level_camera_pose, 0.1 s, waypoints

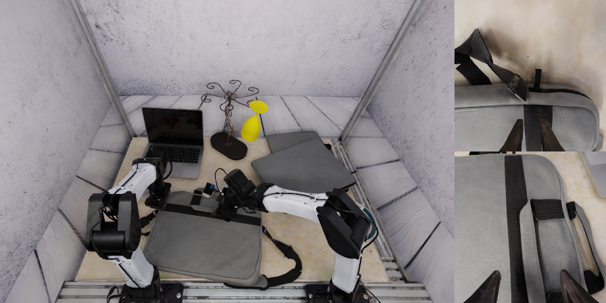R -34 783 408, -63 75 17, 27 1 96, 60. L -252 799 425, -5 100 -1, 17 2 99, 16. Camera 876, 1 75 66, 100 -1 0
R491696352437575517527501596060 L437700356495600499517502599016

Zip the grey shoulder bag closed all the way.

R489697353436575517526500597060 L430701359486599501517501599016
